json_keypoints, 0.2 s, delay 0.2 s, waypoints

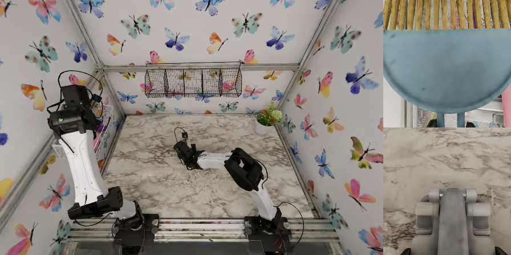R 390 92 68, 81 18 -56, 20 -98 -2, 63. L 247 470 423, 43 63 -65, 3 -72 -69, 23. Camera -148 28 881, 65 3 -76, 3 -100 -2
{"right": {"points": [293.0, 70.8, 135.5, 381.8, 132.6, 69.1, 398.6, 51.1, 67.8]}, "left": {"points": [194.7, 393.9, 500.6, 247.2, 453.8, 408.2, 246.0, 485.3, 438.2]}}

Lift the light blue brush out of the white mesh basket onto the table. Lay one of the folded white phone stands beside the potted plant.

{"right": {"points": [293.2, 70.6, 130.1, 385.1, 110.9, 61.1, 393.6, 69.7, 61.1]}, "left": {"points": [193.6, 394.0, 500.6, 246.1, 462.1, 416.3, 245.5, 476.6, 430.0]}}
